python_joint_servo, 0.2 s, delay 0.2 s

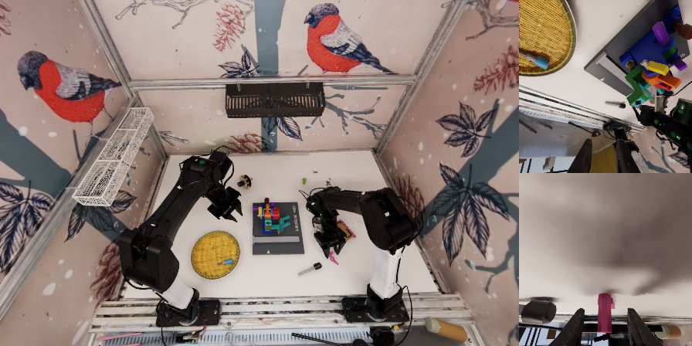R joints 26 113 66 -73 -3 7, 186 -205 26, -49 -16 -85, 30 -95 1, 35. L joints -20 92 89 -84 25 -65, 248 141 216, -11 -41 -90, 72 -66 21, 22. Camera -119 63 883, 64 0 -77, -2 -100 -1
right.servo_j([0.446, 1.979, 1.151, -1.269, -0.059, 0.130])
right.gripper.move(0.035)
left.servo_j([-0.346, 1.606, 1.553, -1.472, 0.442, -1.131])
left.gripper.move(0.022)

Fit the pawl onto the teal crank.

right.servo_j([0.447, 1.974, 1.148, -1.263, -0.056, 0.131])
right.gripper.move(0.000)
left.gripper.move(0.021)
